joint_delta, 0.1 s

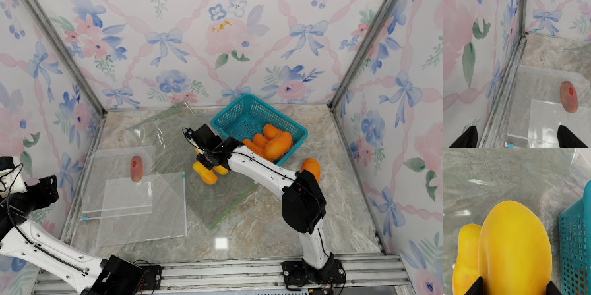R joints 45 118 103 -42 16 -10, 402 37 142, 56 18 -81, 67 -67 31, 46. L joints 65 62 75 -59 41 33, 210 494 318, 82 20 -54, 25 -97 1, 74. Camera -85 -2 918, 55 -1 -84, -3 -100 -1

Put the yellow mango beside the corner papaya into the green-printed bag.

R548482493484549565496 L500500500500500500501
